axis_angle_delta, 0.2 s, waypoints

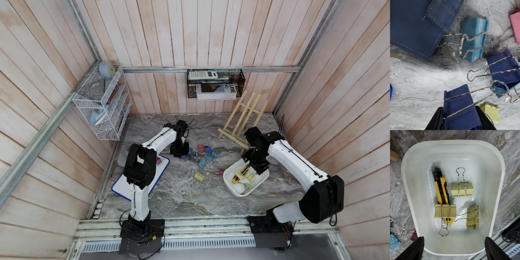R 235 -236 141, 2 -4 -100, -84 -54 0, 74. L 348 118 68, -3 -20 -98, 0 -98 20, 32. Camera -121 65 884, 63 -2 -78, -3 -100 0

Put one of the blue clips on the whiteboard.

right position: 1.2 6.7 -1.8; rotation: -0.25 -0.08 0.96 5.1; gripper: 7.5
left position: -1.5 4.5 5.2; rotation: 0.11 -0.05 0.99 16.7; gripper: 0.0
